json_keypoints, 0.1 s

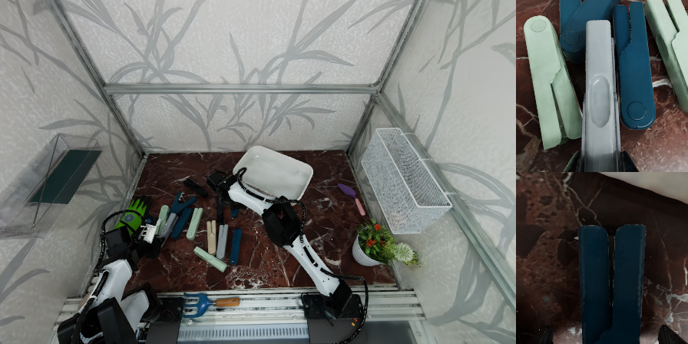R 414 40 20, 35 -10 -93, -22 -98 3, 71. L 236 334 54, 66 -18 -73, -29 -96 -2, 25. Camera -108 -38 891, 63 -2 -78, -2 -100 1
{"right": {"points": [372.4, 52.4, 132.0, 423.8, 84.4, 18.9, 404.1, -4.3, 21.4]}, "left": {"points": [156.8, 356.3, 141.8, 229.3, 312.3, 53.9, 242.4, 355.9, 54.7]}}

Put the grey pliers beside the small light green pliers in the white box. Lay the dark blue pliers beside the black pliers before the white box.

{"right": {"points": [374.6, 51.4, 131.1, 421.1, 63.7, 18.5, 410.7, 16.2, 19.5]}, "left": {"points": [157.5, 356.7, 178.5, 232.7, 324.2, 90.2, 238.4, 343.3, 90.4]}}
